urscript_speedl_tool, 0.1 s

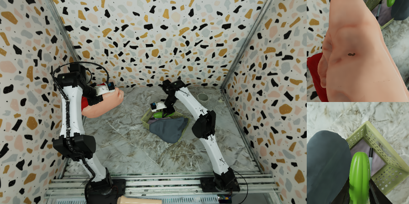R 63 747 512, -35 93 -15, -30 5 95, 35. L -272 566 491, 24 88 42, 37 31 -87, 4. Camera 875, 0 77 64, 100 0 0

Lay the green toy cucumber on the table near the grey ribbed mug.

speedl(in_tool([0.001, -0.004, 0.008, 0.00, 0.00, 0.00]), a=5) # right
rq_move(255) # right
speedl(in_tool([0.000, 0.000, 0.000, 0.00, 0.00, 0.00]), a=5) # left
rq_move(255) # left
